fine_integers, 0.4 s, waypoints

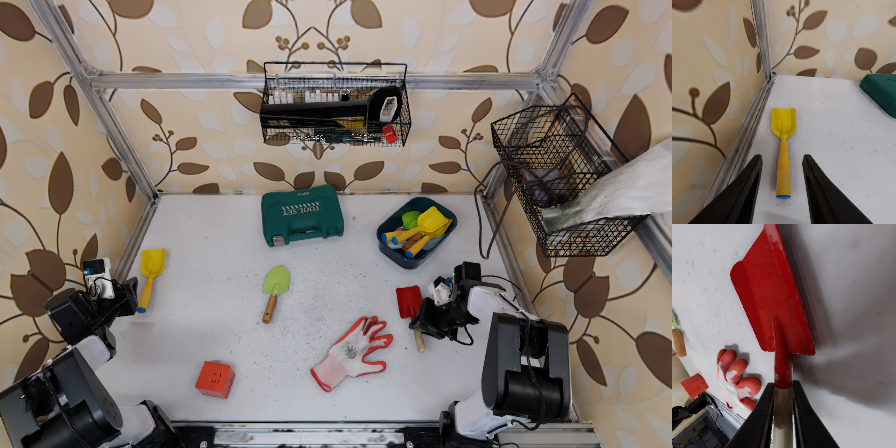R 256 -261 27, 16 49 -86, -25 -82 -51, 18. L 325 459 127, 92 10 -39, 12 -99 1, 46. Camera -132 -63 889, 64 1 -76, 0 -100 -1
25602,-26072,2690,-25802,3851,-1208,1784,32488,45868,12682,-25687,-1630,-17050,4588

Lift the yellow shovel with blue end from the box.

25219,-25387,2918,-25360,3849,-976,3402,32477,45875,12663,-25707,-1613,-17041,4638
